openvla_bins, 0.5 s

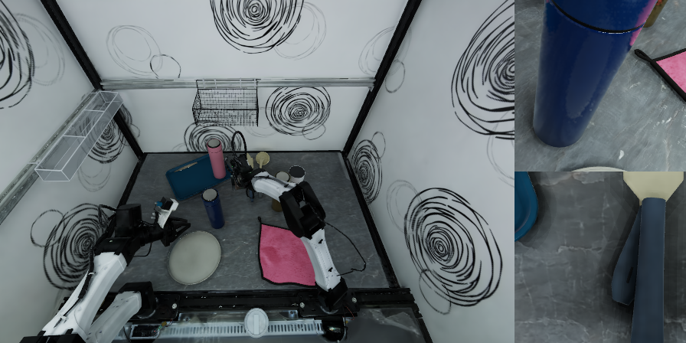R -56 42 1012, -12 3 99, 98 -14 12, 84. L -256 187 771, 71 -8 70, 68 34 -65, 24. Camera 881, 0 -65 -76

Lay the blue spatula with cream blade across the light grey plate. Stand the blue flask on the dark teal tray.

138 136 133 111 133 131 230 141 118 125 146 116 138 66
